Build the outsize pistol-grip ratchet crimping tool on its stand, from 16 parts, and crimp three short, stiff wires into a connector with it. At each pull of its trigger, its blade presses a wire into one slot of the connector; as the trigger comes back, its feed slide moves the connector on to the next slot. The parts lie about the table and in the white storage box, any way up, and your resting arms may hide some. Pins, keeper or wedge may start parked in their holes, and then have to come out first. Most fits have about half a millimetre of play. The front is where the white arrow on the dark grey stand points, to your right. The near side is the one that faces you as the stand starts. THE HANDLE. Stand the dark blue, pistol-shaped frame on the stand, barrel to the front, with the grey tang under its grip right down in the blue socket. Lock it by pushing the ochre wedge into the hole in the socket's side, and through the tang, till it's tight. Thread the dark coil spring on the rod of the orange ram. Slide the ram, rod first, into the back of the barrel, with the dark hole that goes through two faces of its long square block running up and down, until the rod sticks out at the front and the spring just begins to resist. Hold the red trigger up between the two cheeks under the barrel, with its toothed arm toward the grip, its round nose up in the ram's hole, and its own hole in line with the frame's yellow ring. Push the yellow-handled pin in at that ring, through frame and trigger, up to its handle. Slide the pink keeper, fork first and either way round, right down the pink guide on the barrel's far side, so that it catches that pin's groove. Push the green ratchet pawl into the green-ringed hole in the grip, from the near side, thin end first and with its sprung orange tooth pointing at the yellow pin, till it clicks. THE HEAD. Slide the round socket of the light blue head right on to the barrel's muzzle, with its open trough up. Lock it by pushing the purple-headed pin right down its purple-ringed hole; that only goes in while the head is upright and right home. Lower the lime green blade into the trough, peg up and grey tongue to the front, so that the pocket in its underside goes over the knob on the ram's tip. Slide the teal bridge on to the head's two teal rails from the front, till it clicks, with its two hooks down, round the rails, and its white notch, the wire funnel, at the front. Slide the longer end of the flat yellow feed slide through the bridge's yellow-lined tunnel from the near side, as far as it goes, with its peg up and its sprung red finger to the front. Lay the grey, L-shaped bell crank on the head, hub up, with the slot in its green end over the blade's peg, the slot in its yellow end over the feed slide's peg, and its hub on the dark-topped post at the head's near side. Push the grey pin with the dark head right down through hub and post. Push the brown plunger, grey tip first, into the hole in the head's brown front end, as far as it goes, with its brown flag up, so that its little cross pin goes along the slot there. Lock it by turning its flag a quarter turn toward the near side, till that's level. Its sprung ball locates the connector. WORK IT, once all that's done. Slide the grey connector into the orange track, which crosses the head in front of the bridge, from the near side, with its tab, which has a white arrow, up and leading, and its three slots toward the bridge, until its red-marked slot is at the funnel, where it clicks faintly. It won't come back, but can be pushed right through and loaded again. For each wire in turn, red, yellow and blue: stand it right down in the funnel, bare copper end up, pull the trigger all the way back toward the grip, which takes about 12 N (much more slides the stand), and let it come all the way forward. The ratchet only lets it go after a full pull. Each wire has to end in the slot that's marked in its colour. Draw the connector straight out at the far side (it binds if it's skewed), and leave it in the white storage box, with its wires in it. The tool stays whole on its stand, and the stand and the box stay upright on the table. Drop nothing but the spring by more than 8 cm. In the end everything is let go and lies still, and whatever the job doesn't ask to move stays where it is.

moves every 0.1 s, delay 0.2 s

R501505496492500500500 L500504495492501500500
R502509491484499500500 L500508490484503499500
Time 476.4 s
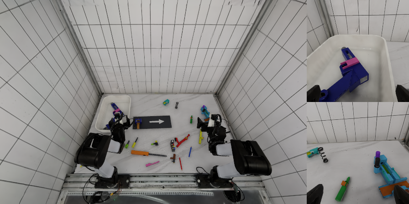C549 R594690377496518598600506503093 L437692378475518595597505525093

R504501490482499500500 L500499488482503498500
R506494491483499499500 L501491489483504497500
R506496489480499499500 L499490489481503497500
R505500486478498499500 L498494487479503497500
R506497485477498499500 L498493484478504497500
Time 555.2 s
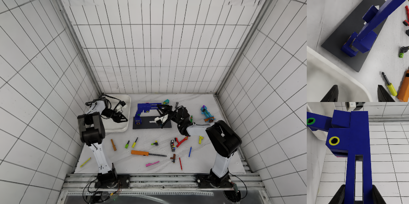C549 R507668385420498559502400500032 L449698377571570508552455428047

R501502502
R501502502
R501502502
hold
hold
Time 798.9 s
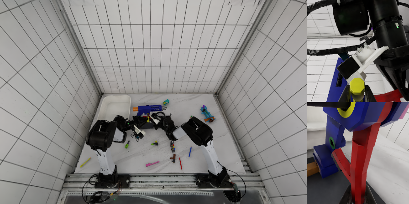C549 R493708388425521562559480578015 L491685370593500537499600501015

L501500503
R502500500 L501500503
R502500500 L501500503
R502500500 L501499502
L501499500
L502500499
L502500498
L502500498
L501500499
hold
R502500500
L500500500
L499499500
L499500500
hold
L499500502
L499500504
L499500504
L499500504
L499500504
L499500504
L499500504
L499500504
L499500504
L499500503
L499500504
L499500503
L499500503
L499500503
L499500503
L500500500
L501500497
L501500495499499499490
L501500493
L501500493
L501500493
L501500494
L501500493
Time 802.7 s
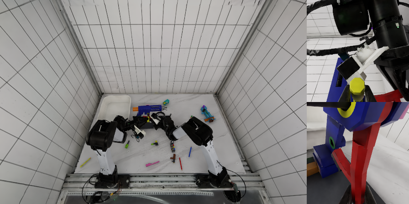C549 R493708388425521563559480578014 L491685370592500538500600501015

L500500494
L500500494
L500500493
L501500493500503500490
L501501494500503500490
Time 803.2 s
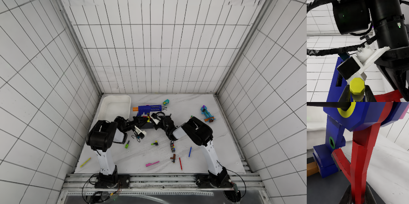C549 R493708389425521563559480578014 L492684369592500540500600500015

L501501495500503500490
L501501496
L501501496
L501500497
L500500498
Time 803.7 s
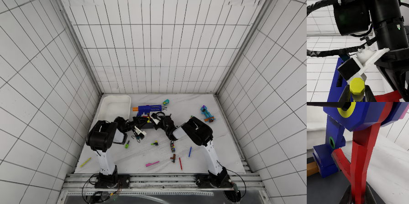C549 R493708389425521563559480578014 L492684369592499540500600500015

hold
hold
hold
hold
hold
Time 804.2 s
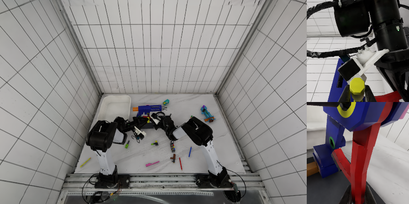C549 R493708389425521563559480578014 L492685368592499539500600500015

L500500500
L498500499
hold
hold
hold
hold
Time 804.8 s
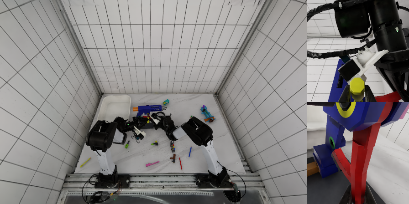C549 R493708389425521563559480578014 L491685368593499537500600501015

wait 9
L501500503
L503500504500497500490
L503500504
L503500503
L502500503
L502500502
L502500502
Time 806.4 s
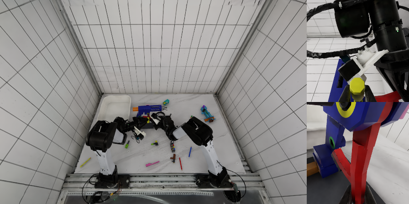C549 R493708389425521563559480578014 L491684368592499538500600501015

L502500502
L502500502
hold
hold
hold
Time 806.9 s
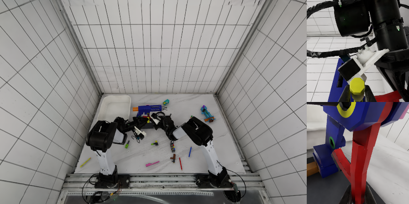C549 R493708388425521563559480578014 L492684369592499540500600500015

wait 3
L499501500500502500490
hold
L499501501500503500490
L499501502500503500490
L500500502500503500490
L501501502
L499500501
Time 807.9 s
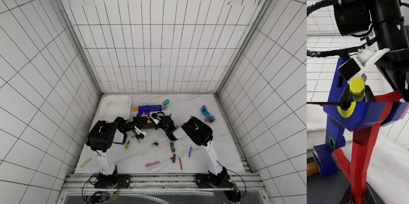C549 R493708388425521563559480578014 L492684369592500540500600500015

L498500501500503500490
L498500501501503500490
L497500501501503500490
L498501501
L499502501
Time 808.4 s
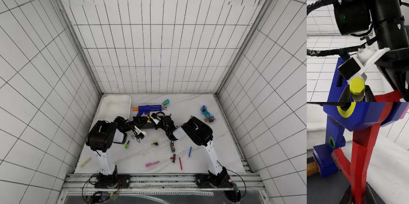C549 R493708388425521563559480578014 L492684369592500540500600500015

L500502502
L501502502
L501501502
L501501502
L500500503
L499500502
L499500504
L499501505
L499501504
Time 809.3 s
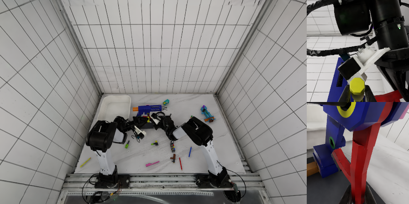C549 R493708388425521563559480578014 L492684369592500539500600500015

L499501504
L499501503
L499501503
L499501503
L499501503
L499500503
L500500502
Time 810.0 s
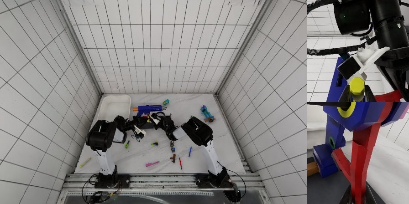C549 R493708388425521563559480578014 L491684370593500537500600500015

L500500502
L501500502
L501500502
L501500502
L500499502
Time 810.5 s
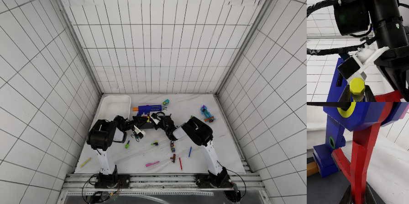C549 R493708388425521563559480578014 L491685370593499536500600501015

L500500502
L500499502
L500499502
L500500499
L501500496
L502500494
L501500493
L501500493
L501500494
L501500494
L501500493
L501500494
L500500494
L500500494
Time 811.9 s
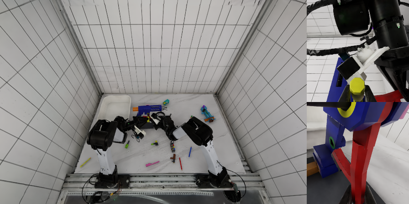C549 R493708388425521563559480578014 L491685369592499539500600501015

L500500495
L500500496
L500500498
hold
hold
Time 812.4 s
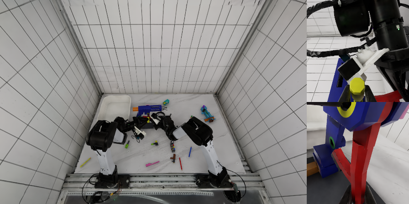C549 R493708388425521563559480578014 L491685369592499539500600501015

L501500498
hold
hold
L499500499
L498500498
L499500498
L499500498
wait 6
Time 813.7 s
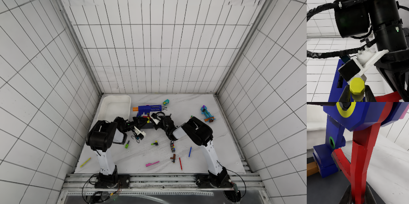C549 R493708388425521563559480578014 L491684368593499537500600501015

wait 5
L500500502
L500500503
L500500503
L500500503
L500500503
L500500503
L500500503
L500500503
L500500503
L500500503
L500500502
hold
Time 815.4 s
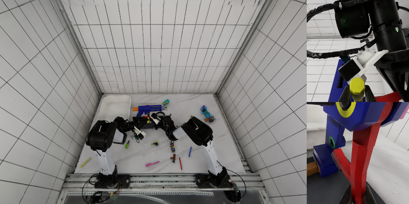C549 R493708388425521563559480578014 L491684368593499537500600501015

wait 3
L500500502
L499500503
L499500503
L499500502
L499501501
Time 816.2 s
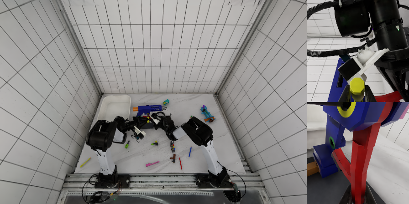C549 R493708388425521563559480578014 L491684369593499538500600501015

hold
L500501500
L501502500
L502501500
L502501500
L502500500
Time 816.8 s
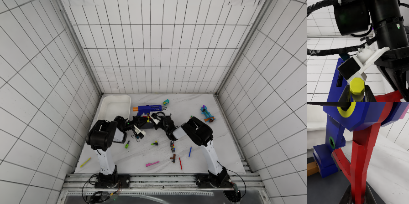C549 R493708388425521563559480578014 L491685370593499538500600501015

L501499500
L500498500
L499498500
L499499500
L498500500
L500500502
L501500503
L501500503
L501500503
L501500503
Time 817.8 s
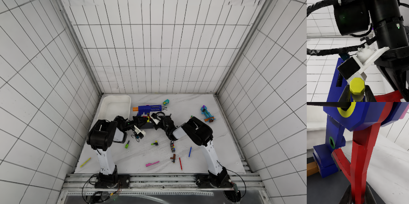C549 R493708388425521563559480578014 L491685370593499537500600501015

L501500502
L501500502
L501500502
L501500502
L501500502
L501500502
L501500502
L500500503
L500499503
L500500503
L500500500
L500500497
L500500494
L500500493
L500500493
L500500493
L500500493
L500500493
L500500494
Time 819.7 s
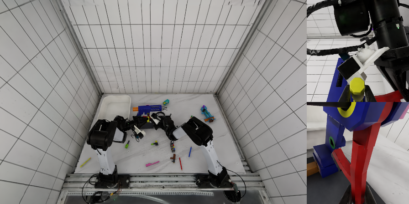C549 R493708388425521563559480578014 L491685370593499537501600501015

L500500495
L500500497
hold
hold
hold
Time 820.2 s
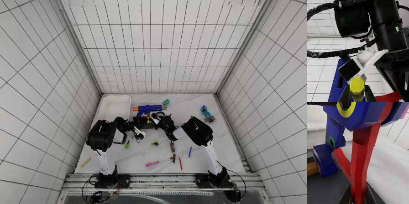C549 R493708388425521563559480578014 L491685368593499538501600501015

hold
hold
hold
L500500500
L499500500
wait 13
L500500501
L499500502499501500490
L499500503
L499500505
L498500505
L498500504
L500501504
L502501504
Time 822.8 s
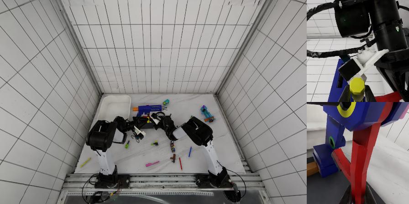C549 R493708388425521563559480578014 L491684368593500537500600500015

L502500504
L502499504
L500499504
L498498504
L498499504
L497500504
L497501503
L498502504
L500502504
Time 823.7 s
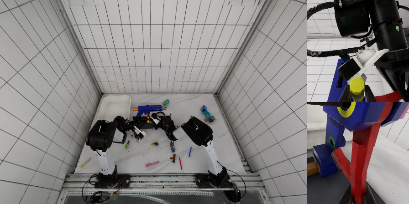C549 R493708388425521563559480578014 L491684369593500537500600500015

L501502504
L500501506
L499500507
L499500507
L499501506
L499501505
L499501505
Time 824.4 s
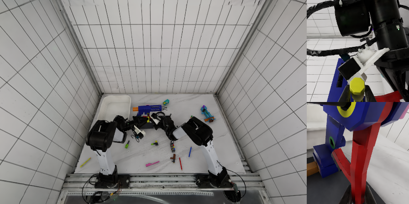C549 R493708388425521563559480578014 L491684369593500537500600500015

L499501505
L499501505
L499501504
L499500503
L500500502
L500500502
L500500502
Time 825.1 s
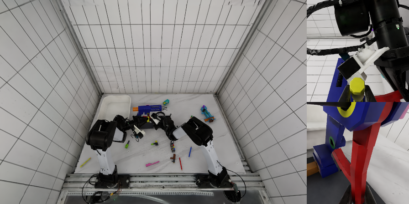C549 R493708388425521563559480578014 L491684370593500536500600500015

L500500502
L500500502
L500500502
L500500502
L500500502
L500500502
hold
L501500499
L501500496
L501500493
L500501494
L500501494
L500500494
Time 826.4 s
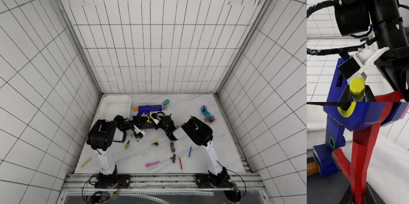C549 R493708388425521563559480578014 L491684370593499536500600500015

L500501494
L500501494
L500500494
L500500494
L501500494
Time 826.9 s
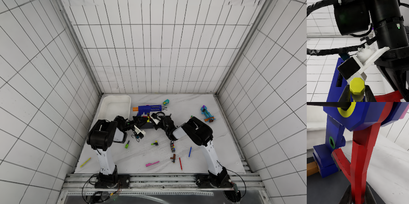C549 R493708388425521563559480578014 L491685369593499538501600501015

L501501495
L501501497
L501501497
L500500498
L500500498
L500501498
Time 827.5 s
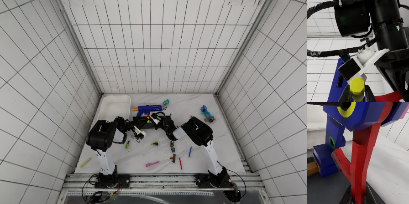C549 R493708388425521563559480578014 L491684369593499538501600500015

hold
hold
hold
L499501499
L499500499
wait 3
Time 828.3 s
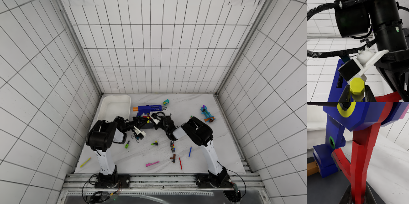C549 R493708388425521563559480578014 L491684368593500537501600500015

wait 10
L499500501
L499500502
L499500503
L500500505
L501500505
L503500505
L502499505
L500498505
L499498505
L497499505
L497500505
L497502506
L500502507
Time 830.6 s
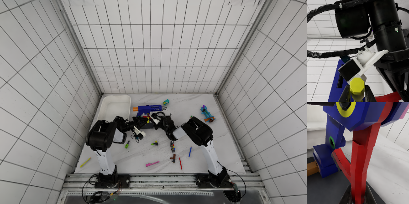C549 R493708388425521563559480578014 L491684368593500536500600500015

L501503508
L502502508
L503501508
L503500507
L502498506
L501498507
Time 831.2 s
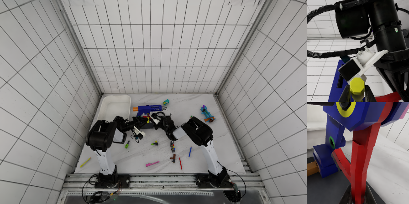C549 R493708388425521563559480578014 L491684368593500536500600500015

L501499507
L500500508
L500500508
L500500508
L500500508
L500500508
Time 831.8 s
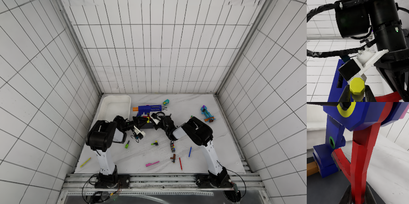C549 R493708388425521563559480578014 L491684368593500536500600500015

L500500508
L500501506
L500501504
L500500502
L500500502
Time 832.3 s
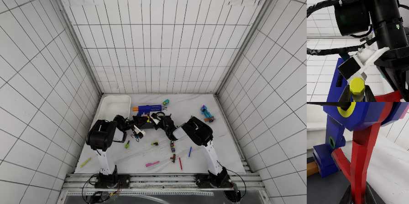C549 R493708388425521563559480578014 L491684370593500536500600500015

L500500502
L500500502
L500500502
L500500502
hold
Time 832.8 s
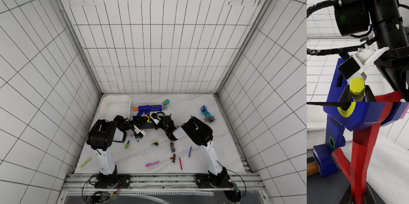C549 R493708388425521563559480578014 L491685370593500536500600500015

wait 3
L501500499
L501500496
L502500493
L502500493
L501500494
L500500494
L500500494
L500500494
L500500494
L500500494
L501500494
L501500495
L501500496
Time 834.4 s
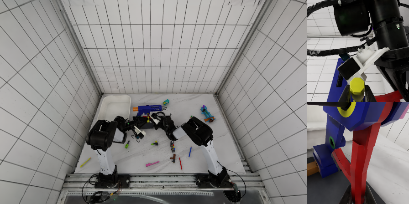C549 R493708388425521563559480578014 L491685369593499538500600501015

L501500497
L501501498
hold
hold
L500500499
L499500498
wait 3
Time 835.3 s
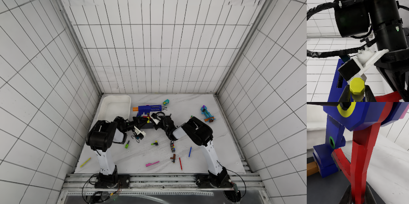C549 R493708388425521563559480578014 L491684368593500537500600500015

hold
hold
hold
hold
hold
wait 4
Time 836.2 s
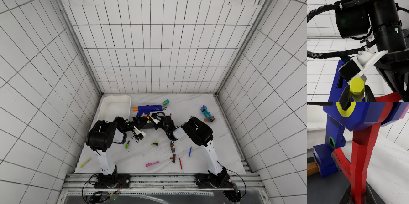C549 R493708388425521563559480578014 L491684368593500536500600500015

hold
L499500502
L499500503
L499500503
L499500503
L499500504
L499500504
L500500504
L500500504
L500500504
L500500503
L500500502
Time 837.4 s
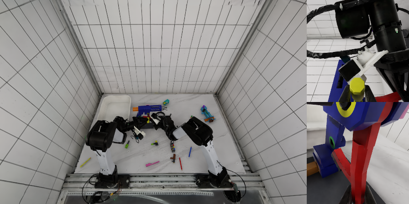C549 R493708388425521563559480578014 L491684368593500536500600500015

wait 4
L500500502
L500500503
L499500503
L498500501
L498501500
L497501500
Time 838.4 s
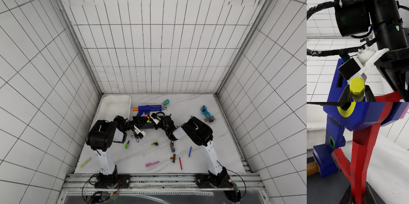C549 R493708388425521563559480578014 L491684369593500536500600500015

L499502501
L501503501
L502503501
L504502500
L504500500
L504498500
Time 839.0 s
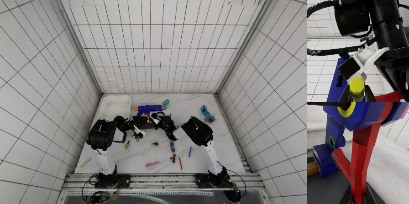C549 R493708388425521563559480578014 L491685370593499536501600501015

L501497500
L499497500
L498498499
L497499500
L499500500
L500500501
L501500502
L501500503
L501500503
L501500503
L501500502
L501500503
L501500502
L501500502
L501500502
L501500502
L501500502
L501500502
L501500502
L501500502
L501500502
R500500498 L500500503
R499500496497501498490 L498500504
R499499496496501499490 L499500504
R499499495496501499490 L499500505
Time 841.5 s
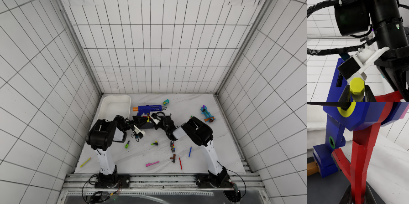C549 R493708388425521563559480578014 L491684370594499535500600500015

R498499495496500499490 L499500506
R498498496496499500490 L499500507
R498498497497498500490 L499500507
R498497499499498501490 L500500507
R498498499499499500490 L500500508500497500490
